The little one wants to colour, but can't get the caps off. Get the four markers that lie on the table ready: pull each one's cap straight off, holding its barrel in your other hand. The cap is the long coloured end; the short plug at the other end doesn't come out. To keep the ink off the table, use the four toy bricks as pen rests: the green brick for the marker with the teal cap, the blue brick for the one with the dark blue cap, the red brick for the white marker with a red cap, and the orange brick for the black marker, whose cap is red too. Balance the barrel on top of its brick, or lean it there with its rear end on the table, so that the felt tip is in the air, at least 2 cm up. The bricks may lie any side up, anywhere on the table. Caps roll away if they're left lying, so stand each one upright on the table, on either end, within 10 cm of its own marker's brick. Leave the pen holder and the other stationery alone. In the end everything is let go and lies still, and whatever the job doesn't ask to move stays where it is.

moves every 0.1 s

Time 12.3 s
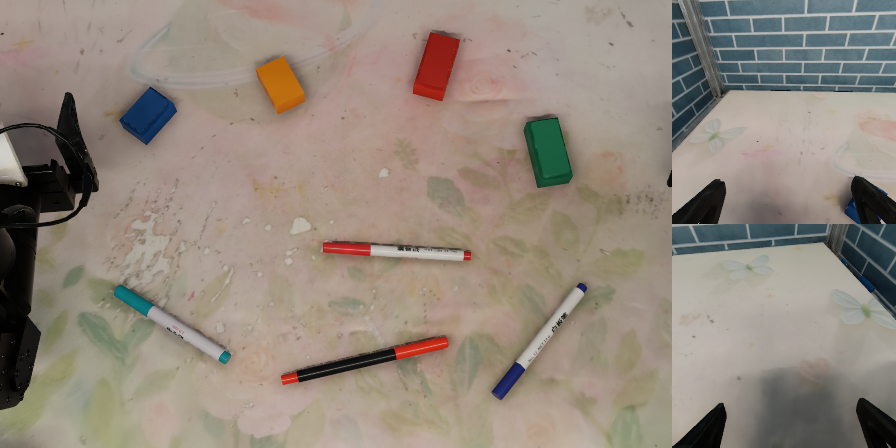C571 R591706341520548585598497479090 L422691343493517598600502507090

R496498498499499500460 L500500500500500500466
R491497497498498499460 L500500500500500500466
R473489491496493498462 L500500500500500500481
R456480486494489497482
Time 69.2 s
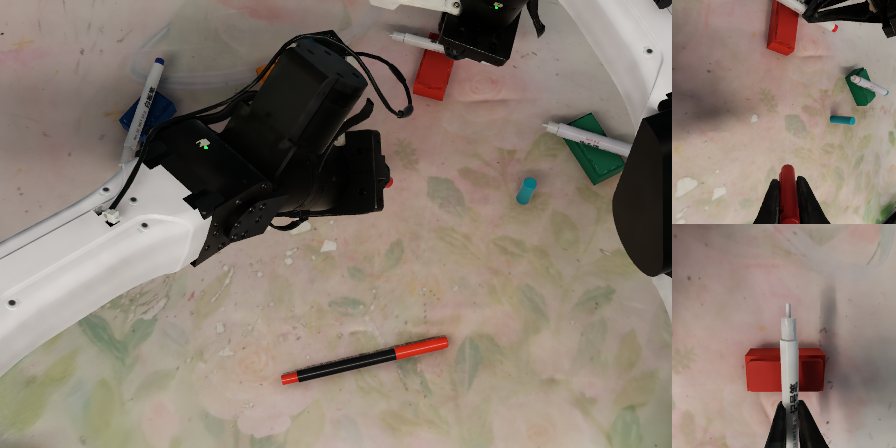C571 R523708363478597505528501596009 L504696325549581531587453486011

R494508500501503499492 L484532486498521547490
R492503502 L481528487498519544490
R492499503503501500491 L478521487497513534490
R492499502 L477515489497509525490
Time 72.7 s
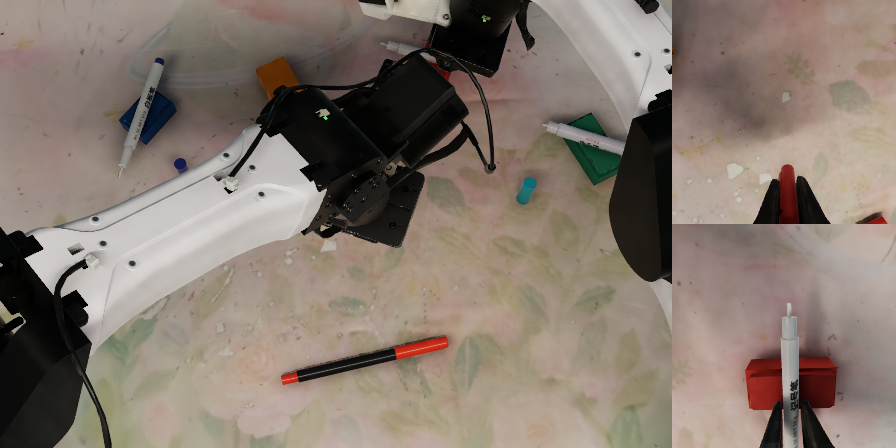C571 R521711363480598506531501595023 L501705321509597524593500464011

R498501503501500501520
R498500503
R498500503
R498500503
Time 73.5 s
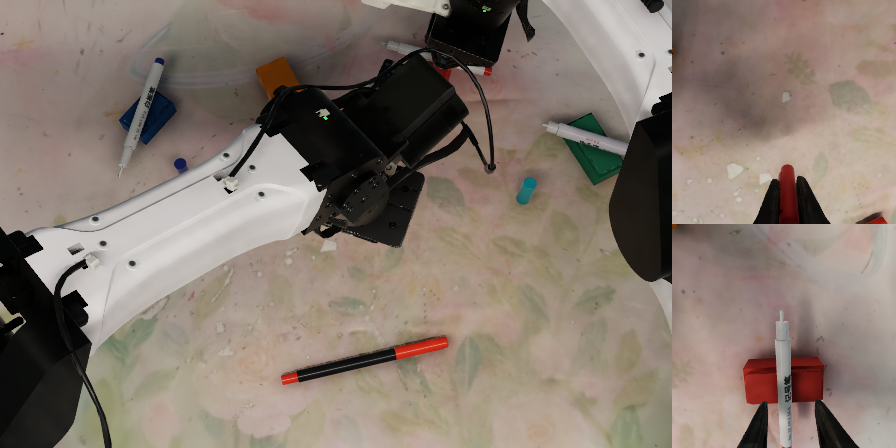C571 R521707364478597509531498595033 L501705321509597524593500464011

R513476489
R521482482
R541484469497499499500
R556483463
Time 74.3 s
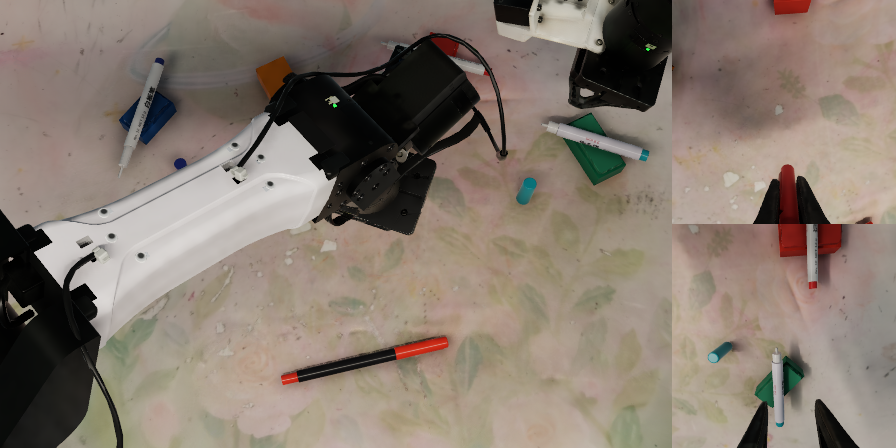C571 R550693345480598508534499594033 L503704324511596525593499464011

R531495477500495502500 L519505556
R517501483498495502500 L511510558497500503490
R504504491498495502500 L501520542496501505490
R497506494497495502500 L496526525496502505490
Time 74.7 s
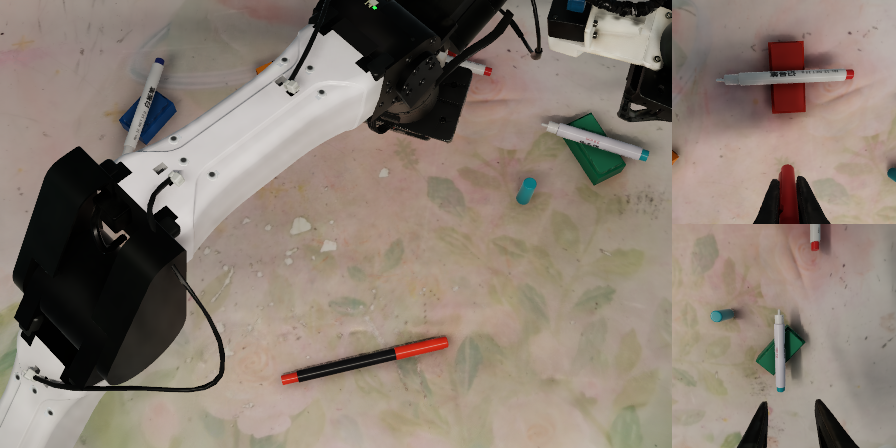C571 R559690340480597510533497594033 L513705346513595528594497466011

R497506494497497502500 L492528505495502505490
R497505495497498501500 L494525498496502504490
R497505495497498501500 L496516499498502502490
R497505495497498501500 L496513499
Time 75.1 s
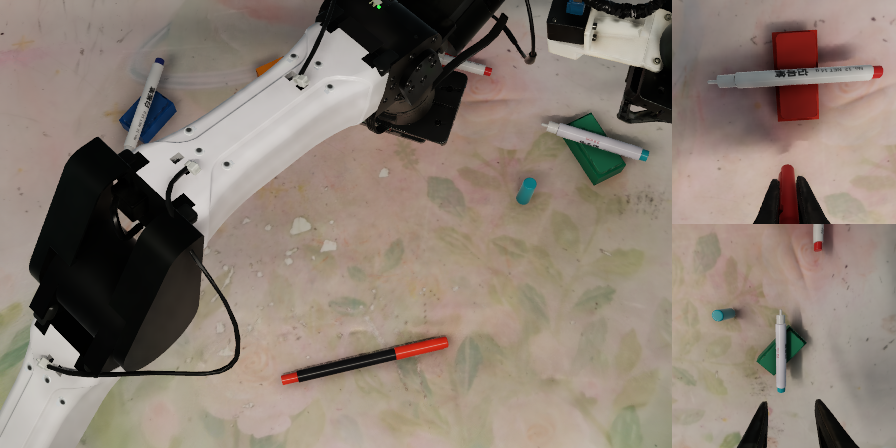C571 R559690340480597510531497595033 L512710346511596525593499464011

R498505496497499501500 L496511499
R498505496497499501500 L496509500
R499504497 L497508500
R499504498 L496508500
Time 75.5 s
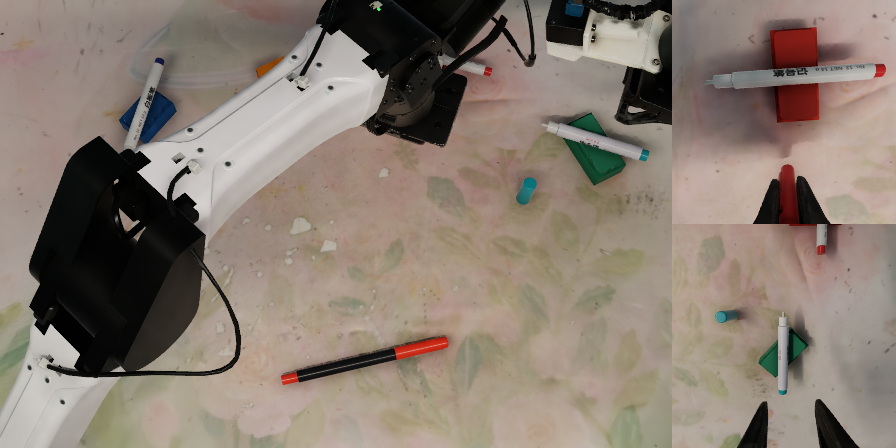C571 R559690340479597509531498595033 L512711346511596525593499464011

R500504498 L496508499
R500504499 L496507499
R500504499 L497505500
R500504500 L499503500
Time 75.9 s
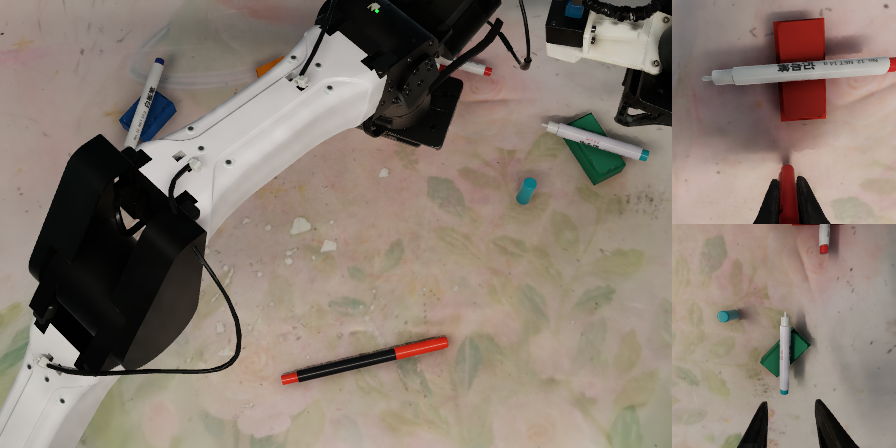C571 R558691339478597508530499595033 L511712346510597524593499463011

R500503500
R500502500
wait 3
L500502500
L500504500500499501490
L500506500
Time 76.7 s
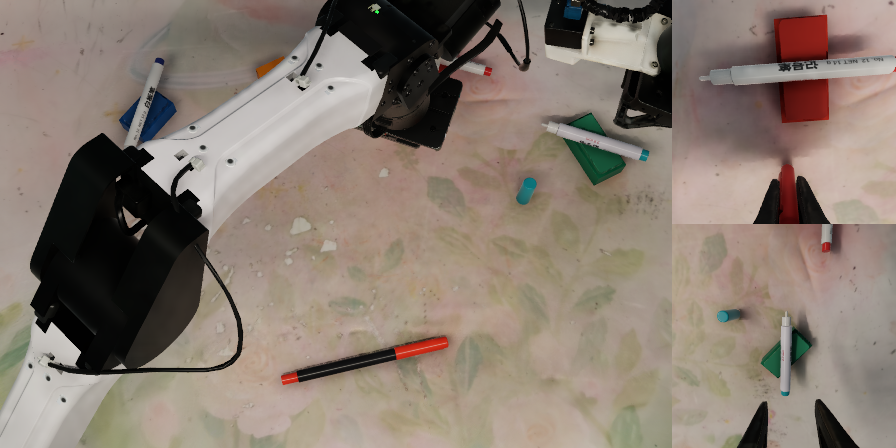C571 R558691339478597507530499595033 L511713346510597524593500463011

L500508500
L500505500500499500523
L500503500500499500523
L500503500500499500519
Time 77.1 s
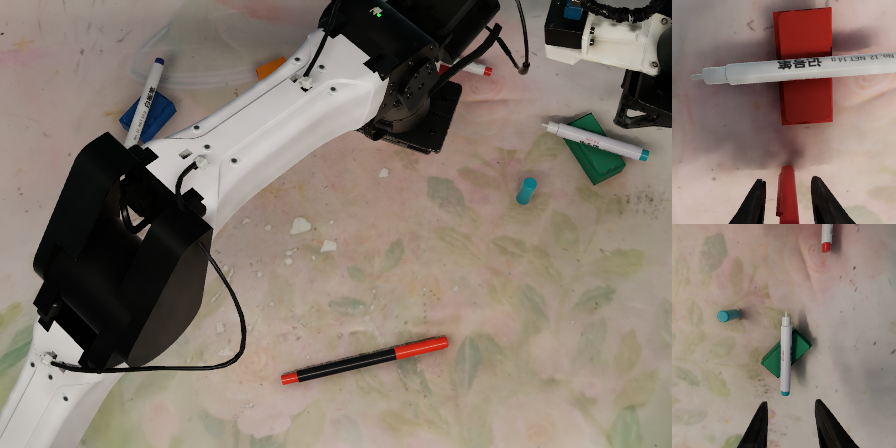C571 R558691339478597507530499595033 L511714346509597523593500463032

hold
hold
hold
R497500500501499502523 L499495499
R495499500502498504523 L499488498
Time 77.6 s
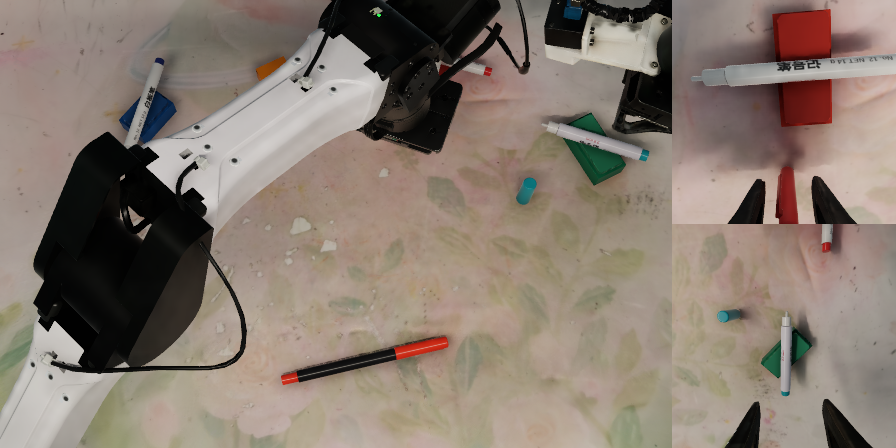C571 R558692339478597507530500595049 L511715346510597524593500463033

R481498500508492512512 L498475496
R470495501514487519500 L498462495
R456488503521482527500 L496455490501503500500
R447478509528479533500 L492454484501506500500
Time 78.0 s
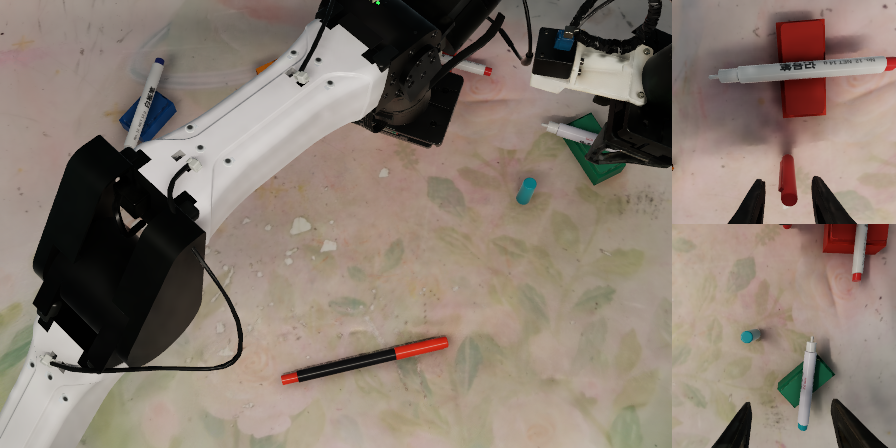C571 R553696335465594506523502597055 L510711346509597523593500464033

R440473513533477537500 L479456465500515501500
R437472514534476539500 L469454450499523501500
R436471514535475541500 L465456436500532500500
R436468514536475542500 L470459433501537497500
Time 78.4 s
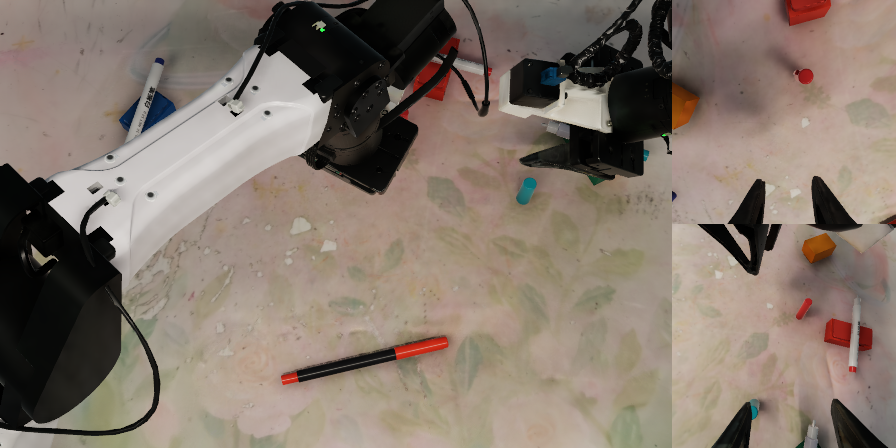C571 R535695336430570516505482598055 L497702329507599515584503446033

R439466512536475541500 L480475429502541496500
R442465511535476539500 L491489425501544496500
R449469509531478535500 L504507424501545496500
R456473507527481532500 L512517427501543496500
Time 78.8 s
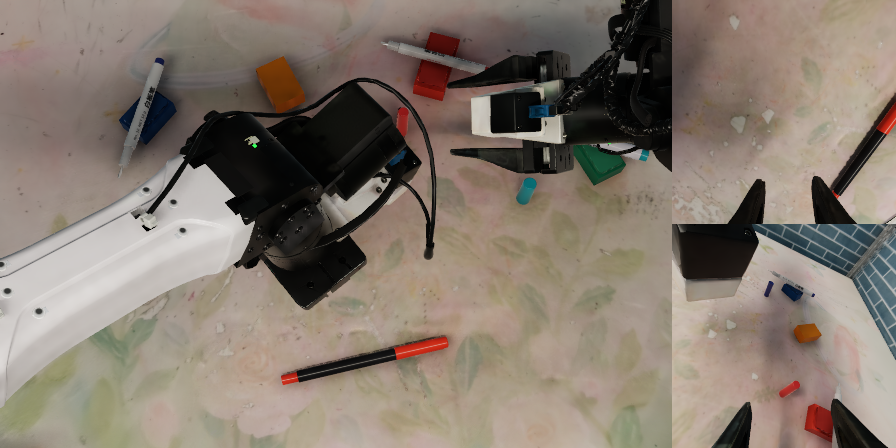C571 R518692337408538513495457590055 L489703304510599508556501417033

R466473505523485527500 L517521438502538495500
R473474504520487523500 L520521448502533494500
R482474503516491516500 L519510468503523492500
R488477503513494511500 L517500483503515492500
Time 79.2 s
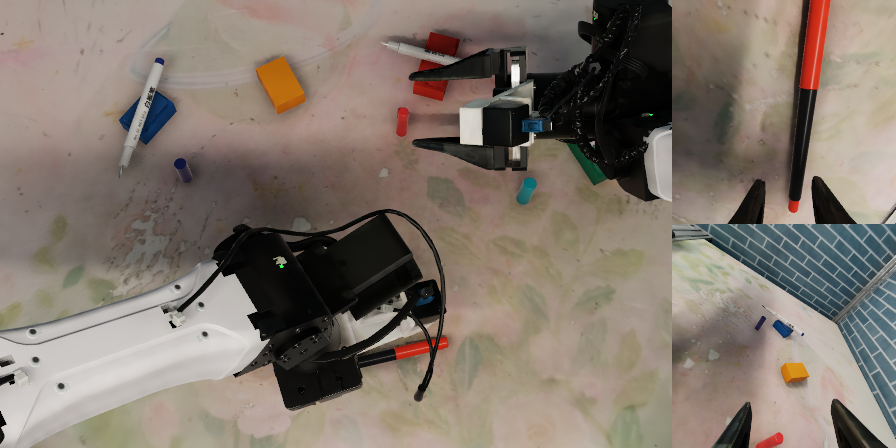C571 R511690338402519507495445583055 L490713287510599502529499404033

R494482501509496507500 L514491495503508492500
R496488500506498505500 L512487499503505493500
R497493500503498503500 L508488499502504494500
R498495500502499502500 L506488498501503495500
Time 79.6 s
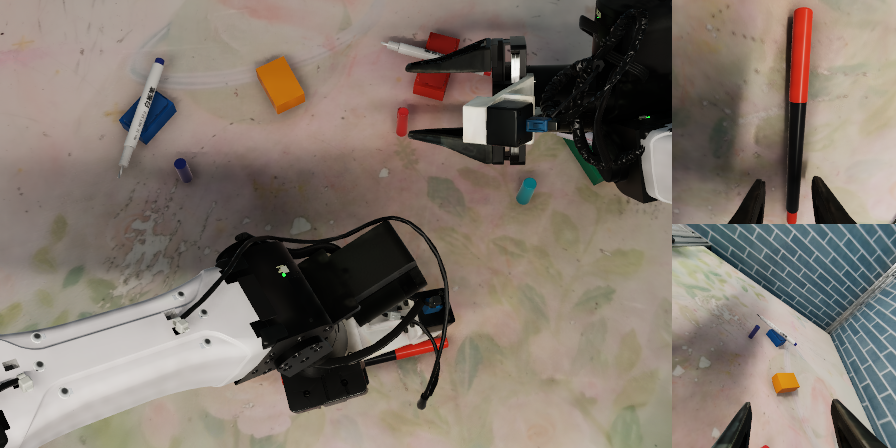C571 R510686339401514506496440580055 L493714287514599503525500403033

R498496500 L505488497501503495500
R498496500 L504488497501503496500
R498497500 L504490497501502496500
L503494498
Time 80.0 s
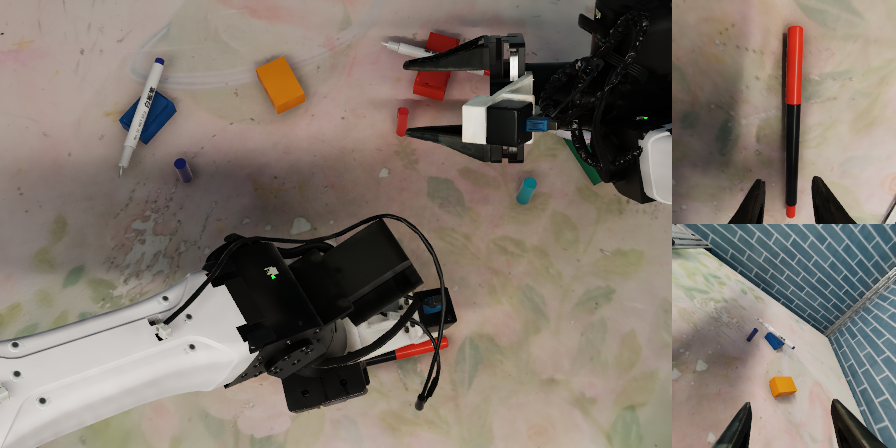C571 R509685339401513505496438579055 L494711287518598504523500403033

L501499498
hold
hold
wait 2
L500506500
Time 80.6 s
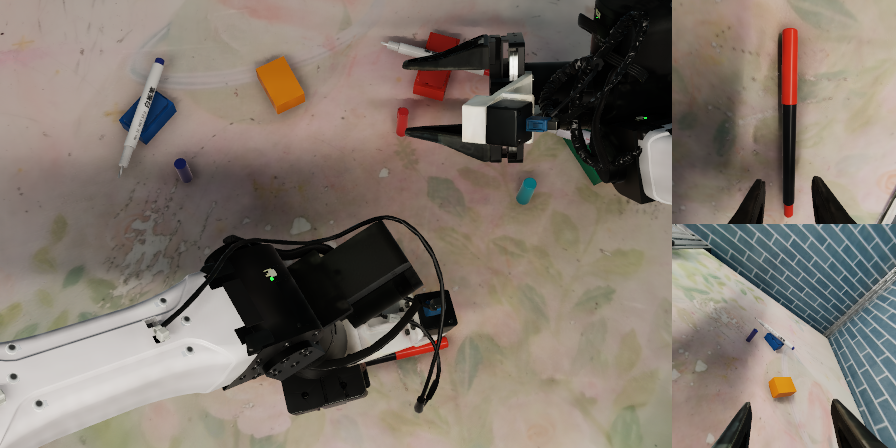C571 R509685339401512505496438579055 L494711286518598503522499403033

L500512500
L501516500
L502517500
L503515501
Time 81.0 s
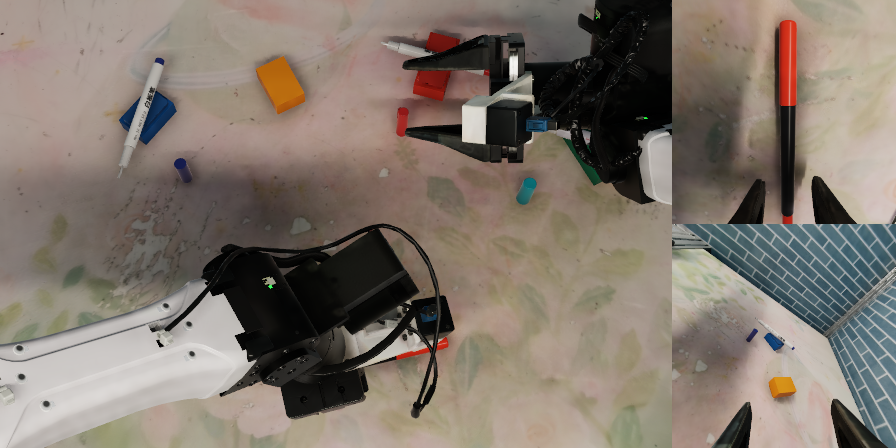C571 R509685339401512505496438579055 L494714286519598504522500402033

L502515500
L501514501
L501513500
L500513501
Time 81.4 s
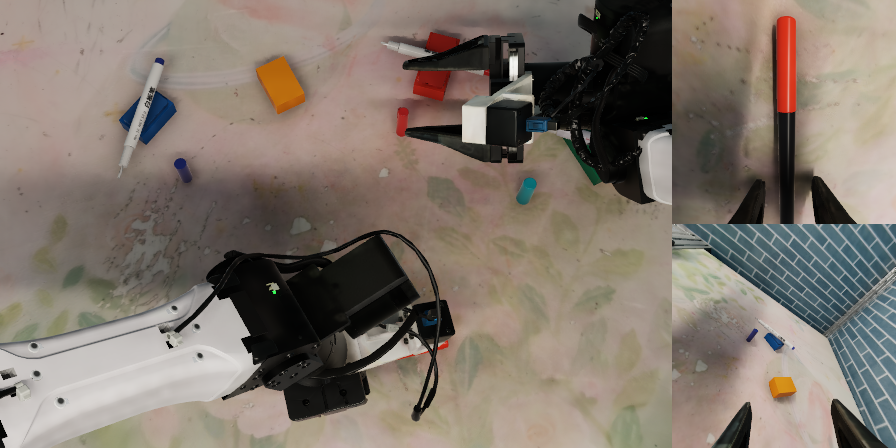C571 R509685339401513505496438579055 L494716286519598504522500402033

L500513501
L499514500
L499514500
L499512500499499502467
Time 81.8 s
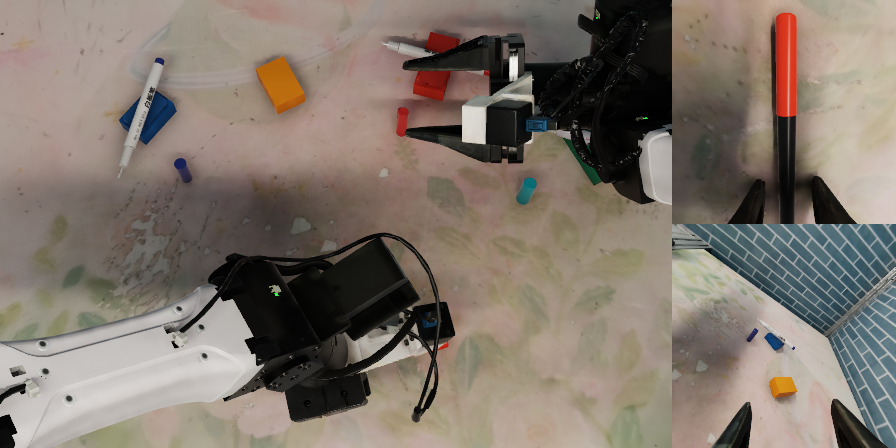C571 R509685339401513505496439579055 L494718286520598504522500402033

L499512500499499502467
L498511500499499503485
L496511499498499503490
L497511499498499503490
L496511499498499503490
R500501500 L496504499498499503490
L495498499498499503490
L494488499498499503490
